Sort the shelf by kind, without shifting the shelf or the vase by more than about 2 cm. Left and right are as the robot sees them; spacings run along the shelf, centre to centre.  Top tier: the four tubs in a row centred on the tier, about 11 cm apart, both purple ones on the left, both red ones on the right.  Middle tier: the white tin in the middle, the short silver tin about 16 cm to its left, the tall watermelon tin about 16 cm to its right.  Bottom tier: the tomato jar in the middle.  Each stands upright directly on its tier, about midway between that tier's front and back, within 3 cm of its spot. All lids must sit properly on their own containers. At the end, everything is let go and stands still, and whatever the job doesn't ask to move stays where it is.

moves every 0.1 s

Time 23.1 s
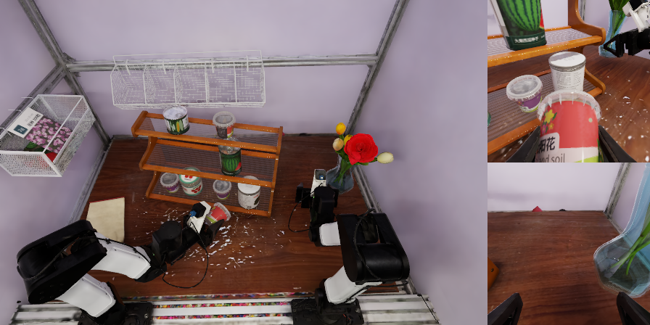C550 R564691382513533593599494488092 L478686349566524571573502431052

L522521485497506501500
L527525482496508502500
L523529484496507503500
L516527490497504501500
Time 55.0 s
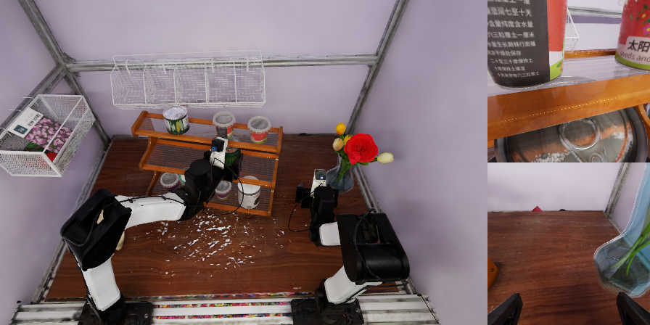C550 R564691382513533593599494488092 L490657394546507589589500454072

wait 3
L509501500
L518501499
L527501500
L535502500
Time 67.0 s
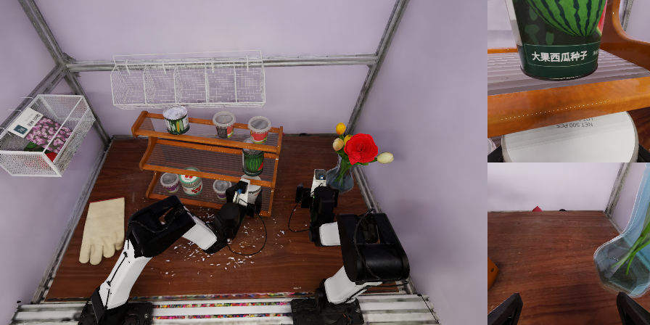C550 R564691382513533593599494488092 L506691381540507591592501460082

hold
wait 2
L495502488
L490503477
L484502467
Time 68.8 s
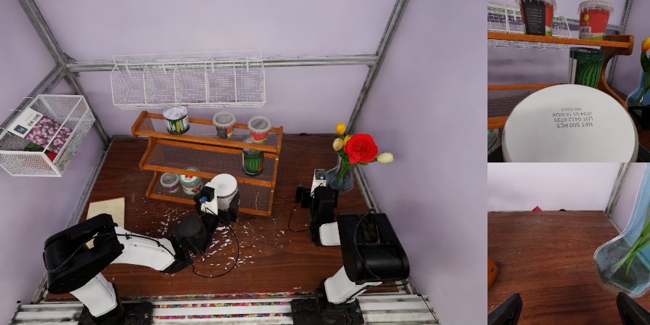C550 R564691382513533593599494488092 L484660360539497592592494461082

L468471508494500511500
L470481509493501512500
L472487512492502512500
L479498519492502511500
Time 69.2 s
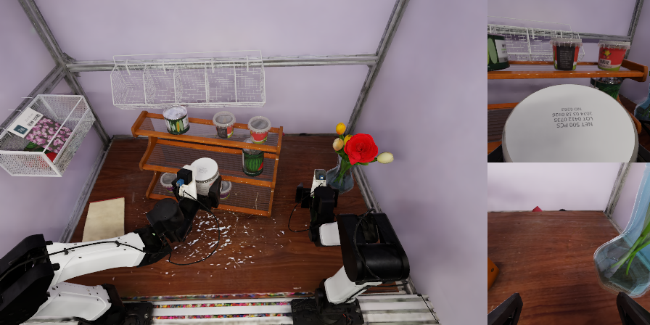C550 R564691382513533593599494488092 L471646363536498593593496464082

L486502523493503510500
L495513526494503508500
L500519525495504506500
L504519523496503505500
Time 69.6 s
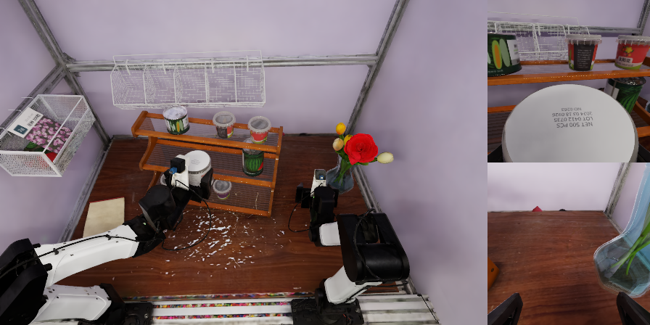C550 R564691382513533593599494488092 L466649370536504593593499464082

L507515517497503504500
L507508513
L506503512
L505503513
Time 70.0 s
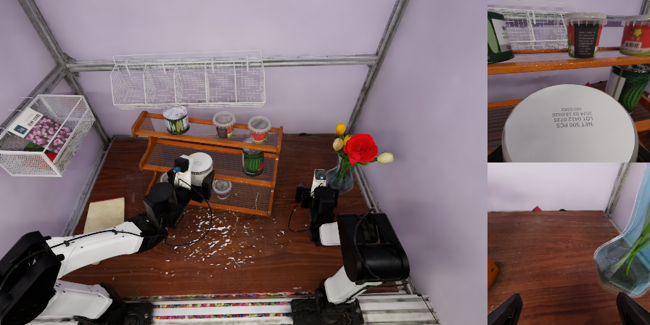C550 R564691382513533593599494488092 L466653373538508592592500462082

L505504513
L505504512
L504503512
L503504512
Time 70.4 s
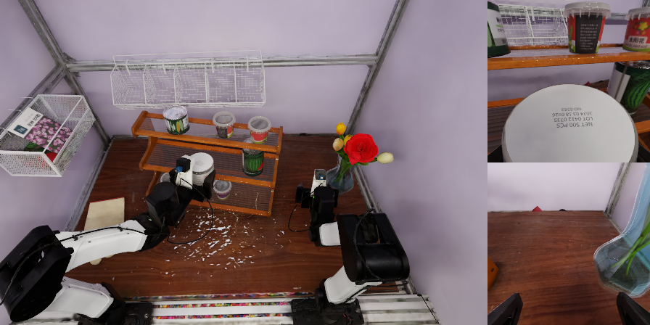C550 R564691382513533593599494488092 L467655375539508592592500461082

L503502511
L503501509
L503500507
L503499507
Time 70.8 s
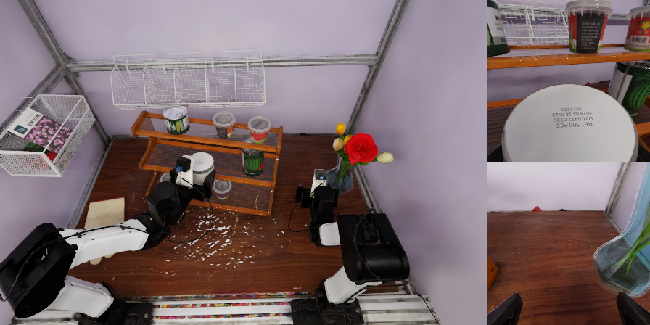C550 R564691382513533593599494488092 L467656376539507592592500461082

L503500507
L502501507
L502500506
L501498504
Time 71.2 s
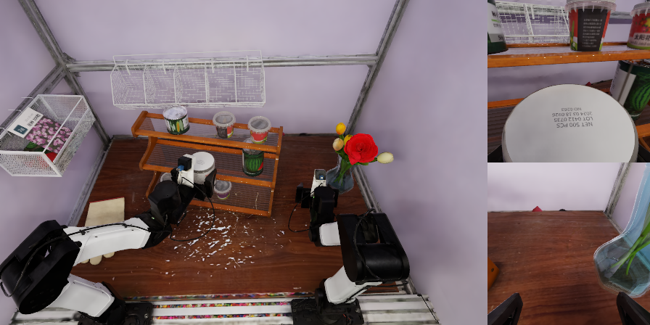C550 R564691382513533593599494488092 L467657377539508592592500461082

L501497502
hold
hold
hold
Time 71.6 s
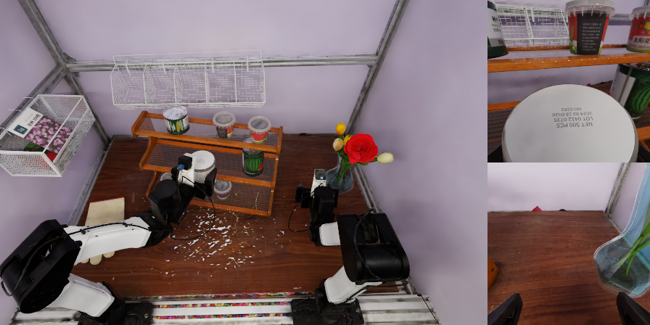C550 R564691382513533593599494488092 L467656377538507592592500461082

hold
hold
L501504509
L503508519
L504508526
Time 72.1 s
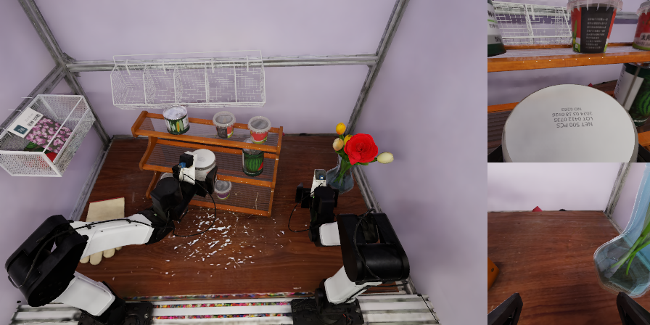C550 R564691382513533593599494488092 L468657380538507592592501462082

L505506526
L505499524
L506495524502502498500
L505495523
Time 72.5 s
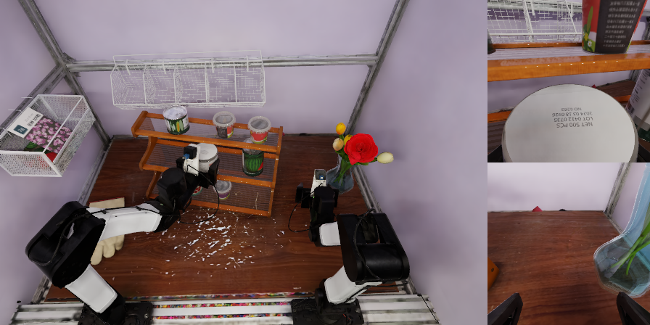C550 R564691382513533593599494488092 L469659391538507592593500462082

L505498521
L505500515
L505500512
L504501510
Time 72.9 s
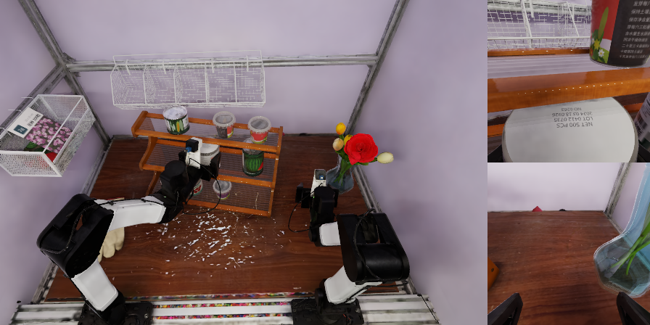C550 R564691382513533593599494488092 L470658396538506592592500462082

L503502510
L502503509
L502504508
L502504506
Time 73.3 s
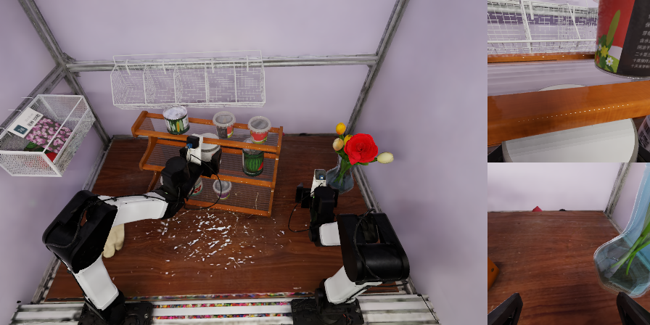C550 R564691382513533593599494488092 L470657399539505592592500461082

L501507503
L501511501
L501511500
L500509499
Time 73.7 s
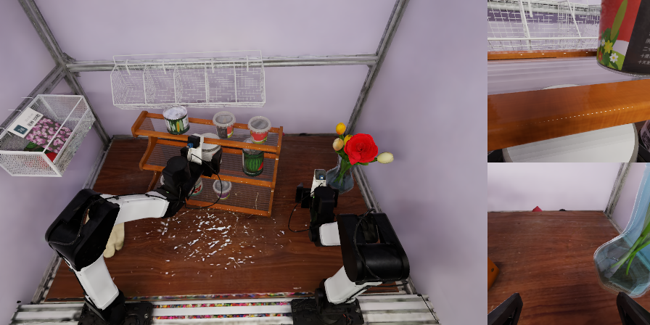C550 R564691382513533593599494488092 L471658400539506592592500461082

L500506499499500501514
L500504499499500501511
L500505499499500501508
L500508498
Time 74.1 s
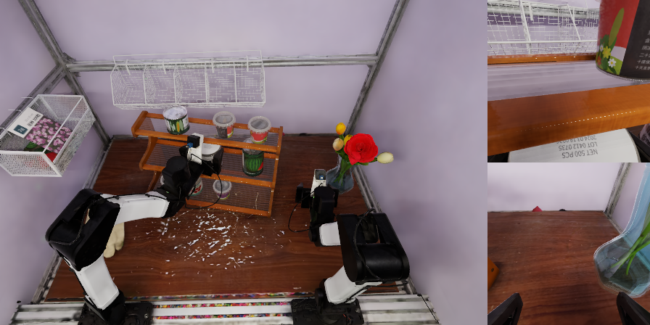C550 R564691382513533593599494488092 L471657400539504592592500461092

L500509498497500501500
L500509498497500501500
L500509498497500501500
L500509499497500501500
L500509498497500501500
L500508499
L500507499
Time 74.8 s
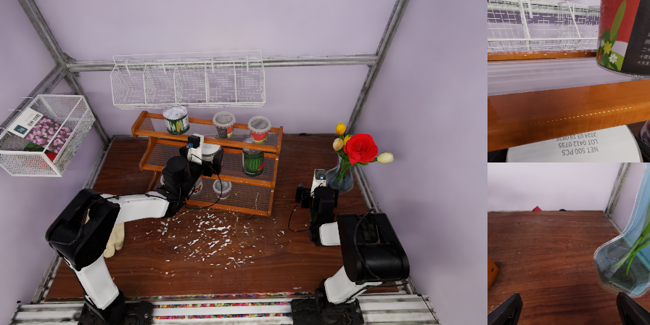C550 R564691382513533593599494488092 L471658400539505592592500461092

L500505499
L500504499
L500502499
hold
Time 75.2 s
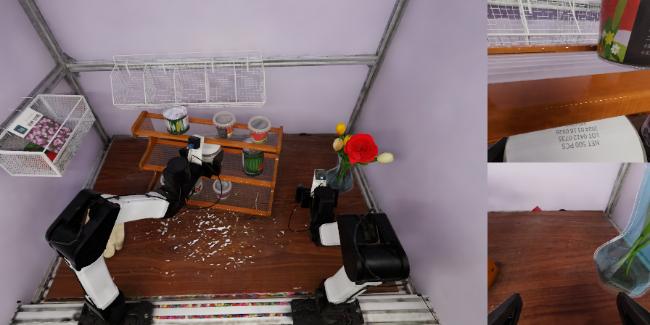C550 R564691382513533593599494488092 L471659400539507592592500461092

hold
hold
L495499490
L490498480
L485490471501498500500
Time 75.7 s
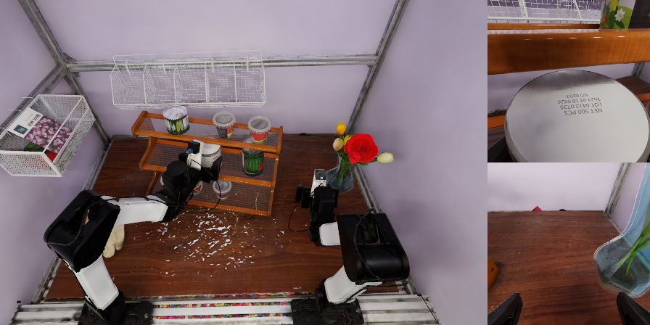C550 R564691382513533593599494488092 L469665396539512591592501461092

L482472469504497498500
L475456471506495497500
L468454474505492498500
L461454482503490499495
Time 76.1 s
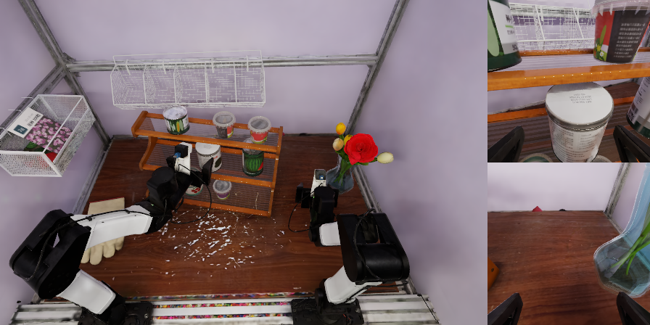C550 R564691382513533593599494488092 L462653387536506593593500464091

L458456489501489499495
L454457502500490500500
L453456511500491501500
L462457516500494500500
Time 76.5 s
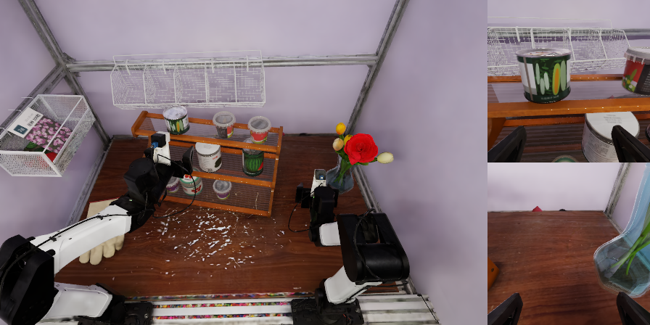C550 R564691382513533593599494488092 L447640388524505597597500476088

L473459514501497500500
L488473506
L496483501
L500489498
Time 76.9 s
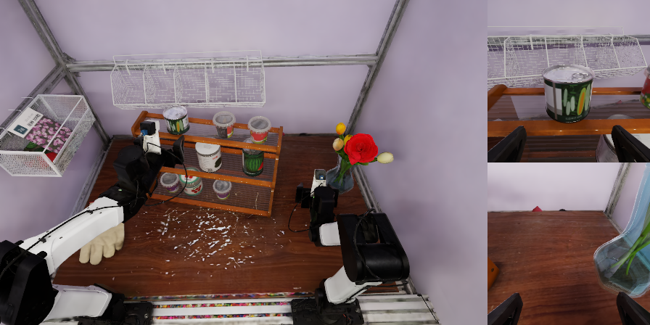C550 R564691382513533593599494488092 L442636391521507597598500478088

L500487498
L499484498503501499500
L499483498503501499500
L499482498504501499500
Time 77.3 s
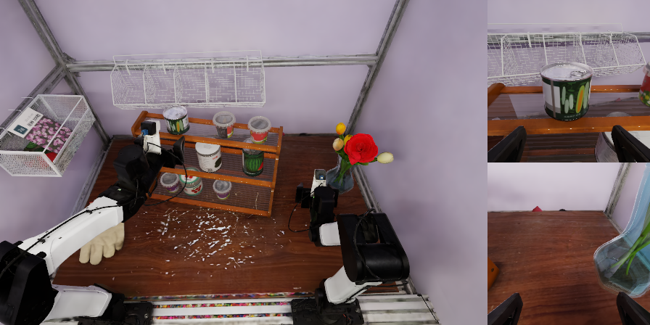C550 R564691382513533593599494488092 L442635391523507597597500477088

L499484498504500499500
L499491499
L500497500
hold
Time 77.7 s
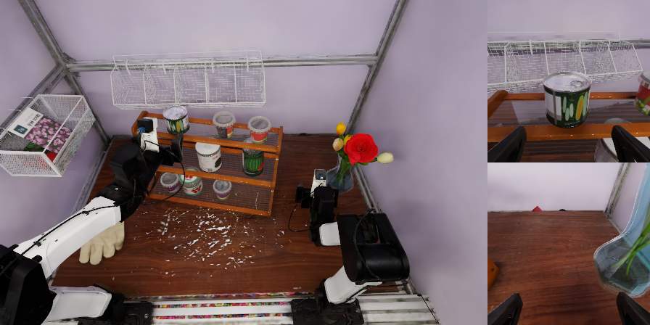C550 R564691382513533593599494488092 L442632390523505597597500477088

hold
L503499514
L505499527
L507500541
L508505546
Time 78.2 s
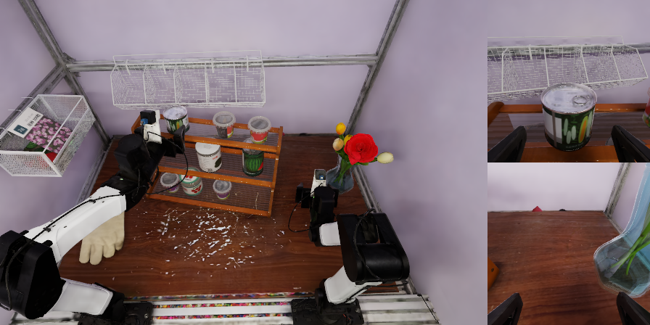C550 R564691382513533593599494488092 L443630399522504598598500478088

L508507536
L508505531
L507503527
L506503522
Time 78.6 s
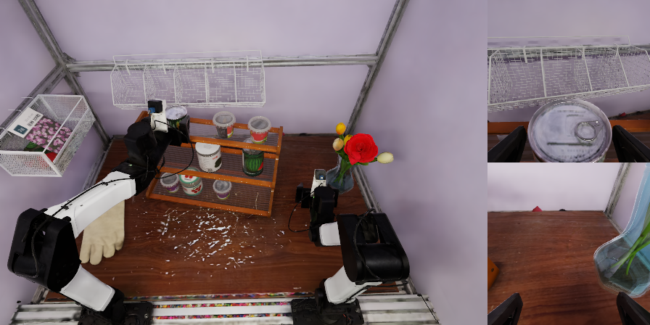C550 R564691382513533593599494488092 L445629408522503597598500478088

L504507514
L502509507
L501508505
L501508505
L502508504499499501495
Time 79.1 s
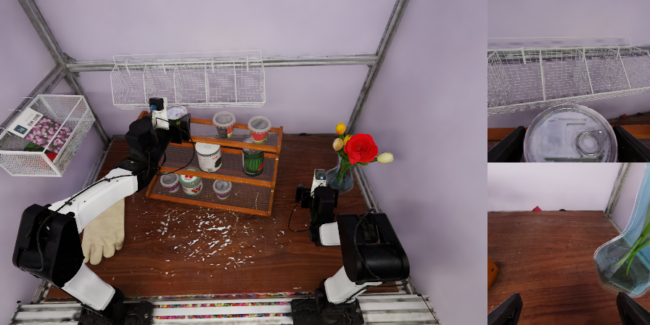C550 R564691382513533593599494488092 L445629410522503597597500478087

L502508504499499501495
L501507504499499501493
L501505502500500501493
L501501501500500500493
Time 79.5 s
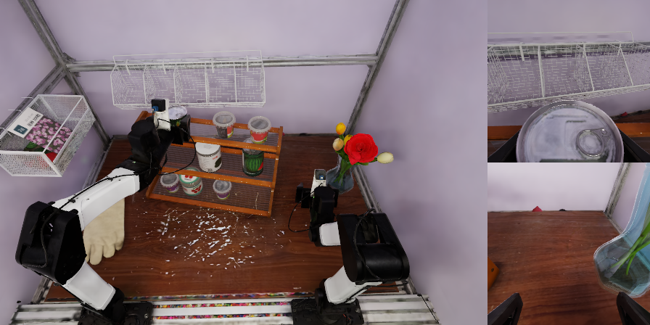C550 R564691382513533593599494488092 L446632411522505597597500478078

L500499500501500500493
L500499500500499500493
L500500500500500500493
L500500500500500500493
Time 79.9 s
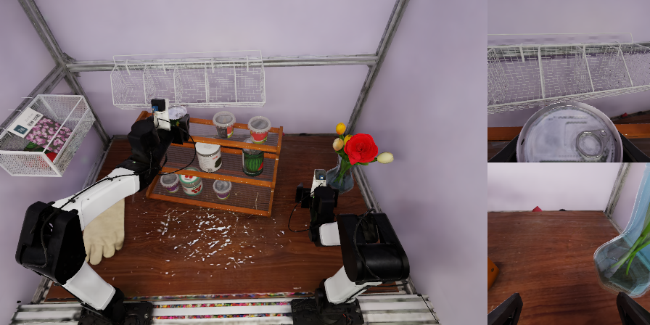C550 R564691382513533593599494488092 L446631411522504597597500478073

L500500500500500500495
L501500500500500500495
L500485500500500500506
L500470500
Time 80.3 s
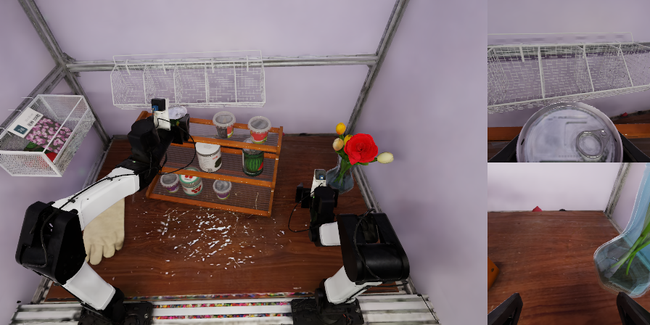C550 R564691382513533593599494488092 L446631411522505597597500478073

L500469500
L499474498
L499492497
L499502496
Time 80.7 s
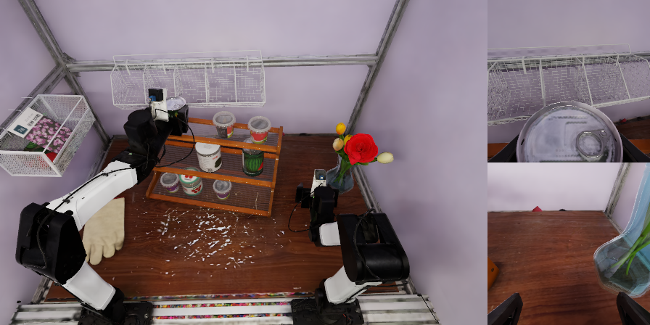C550 R564691382513533593599494488092 L446623412522503597598500478073

L499499496
L498497497
L498495497
L498495497
